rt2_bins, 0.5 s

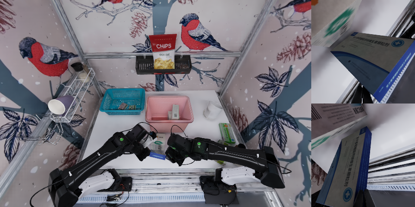R 108 -4 152, 11 50 -86, -61 -65 -45, 0. L 123 105 159, 3 -46 -89, -75 -60 29, 0. Camera -122 61 886, 65 0 -76, -1 -100 0

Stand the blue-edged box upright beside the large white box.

0 157 128 130 129 126 126 255 153 128 128 130 121 128 255
